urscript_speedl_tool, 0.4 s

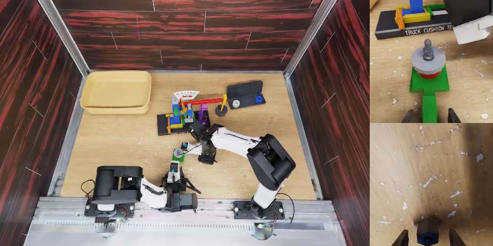R 88 956 352, -1 100 2, 26 -1 97, 41. L -46 954 302, 10 38 92, 99 0 -11, 35. Camera 981, -1 87 49, 100 1 0

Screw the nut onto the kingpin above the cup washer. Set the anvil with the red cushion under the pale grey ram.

speedl(in_tool([-0.002, -0.001, 0.001, 0.00, 0.00, 0.00]), a=5) # right
rq_move(146) # right
speedl(in_tool([0.000, 0.001, 0.000, 0.00, 0.00, -0.01]), a=5) # left
rq_move(164) # left
